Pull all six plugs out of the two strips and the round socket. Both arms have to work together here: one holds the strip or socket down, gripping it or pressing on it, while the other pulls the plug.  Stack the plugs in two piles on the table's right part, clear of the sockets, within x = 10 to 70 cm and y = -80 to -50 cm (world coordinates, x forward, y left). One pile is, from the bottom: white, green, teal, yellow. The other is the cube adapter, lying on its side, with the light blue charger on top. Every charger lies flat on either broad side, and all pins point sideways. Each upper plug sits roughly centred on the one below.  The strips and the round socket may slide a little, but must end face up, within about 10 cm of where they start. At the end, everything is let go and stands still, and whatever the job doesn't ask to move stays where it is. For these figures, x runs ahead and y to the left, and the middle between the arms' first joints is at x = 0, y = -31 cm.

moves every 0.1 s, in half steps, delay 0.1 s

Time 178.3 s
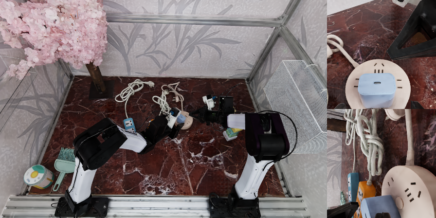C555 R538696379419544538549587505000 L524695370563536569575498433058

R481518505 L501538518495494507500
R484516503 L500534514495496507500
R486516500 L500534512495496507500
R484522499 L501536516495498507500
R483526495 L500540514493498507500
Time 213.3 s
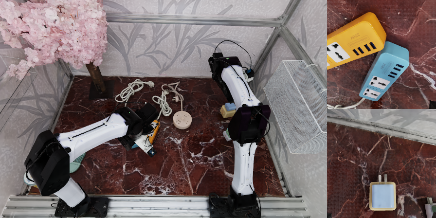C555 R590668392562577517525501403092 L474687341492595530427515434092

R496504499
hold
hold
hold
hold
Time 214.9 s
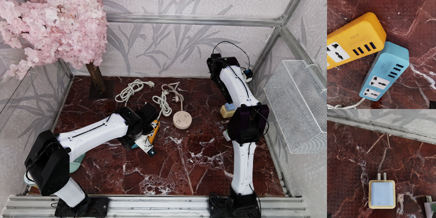C555 R589668391563576516525500403092 L474687341492595530427515434092

done
